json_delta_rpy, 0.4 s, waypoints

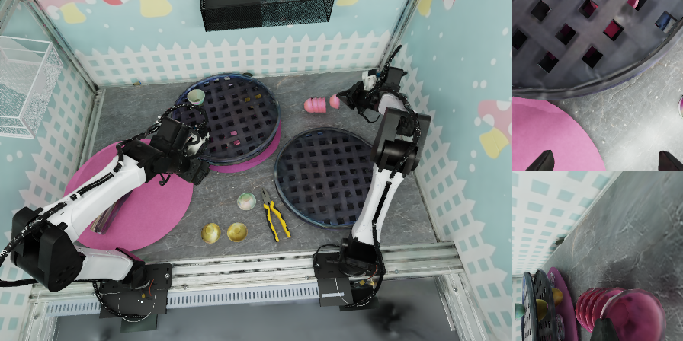R 562 -372 80, 65 57 -50, -17 -54 -83, 2. L 285 120 137, 39 -24 -89, -60 -80 -4, 78. Camera -139 -50 899, 46 -1 -89, -6 -100 -2

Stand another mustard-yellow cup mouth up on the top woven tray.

{"right": {"position": {"x": -7.0, "y": -0.7, "z": 13.9}, "rotation": {"roll": 0.5, "pitch": -0.6, "yaw": 1.5}, "grip": 0.00}, "left": {"position": {"x": -118.2, "y": -16.6, "z": -43.8}, "rotation": {"roll": 0.7, "pitch": 3.3, "yaw": -15.2}, "grip": 0.85}}
